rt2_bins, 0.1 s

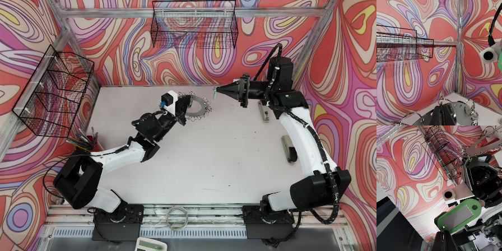R 303 -92 430, 17 98 -12, -54 -1 -84, 2. L 342 17 343, 71 -65 25, -67 -74 0, 2. Camera -184 -1 937, 56 2 -83, 1 -100 -2

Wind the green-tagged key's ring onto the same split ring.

0 128 128 128 128 128 128 255 128 128 128 128 128 128 255
